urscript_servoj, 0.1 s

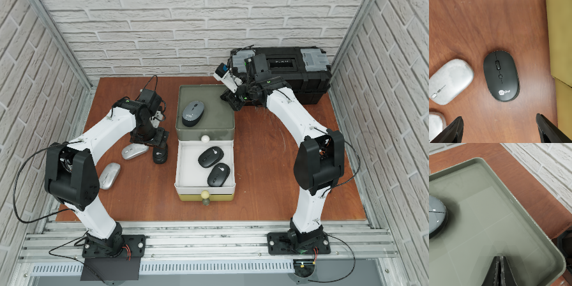R joints 20 108 98 -38 -26 -29, 455 -71 222, 43 62 -65, 84 -55 3, 0. L joints -20 101 81 -61 -3 -7, 337 192 110, 15 0 -99, -23 -97 -4, 78. Camera -141 -39 908, 51 1 -86, -1 -100 -2
servoj([0.3421, 1.8805, 1.7176, -0.6546, -0.4605, -0.4976]) # right
rq_move(255) # right
servoj([-0.3436, 1.7670, 1.4056, -1.0675, -0.0533, -0.1147]) # left
rq_move(39) # left

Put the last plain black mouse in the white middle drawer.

servoj([0.3519, 1.8937, 1.7116, -0.6775, -0.4805, -0.4991]) # right
servoj([-0.3397, 1.7915, 1.3677, -0.9493, -0.0521, -0.1026]) # left
rq_move(37) # left
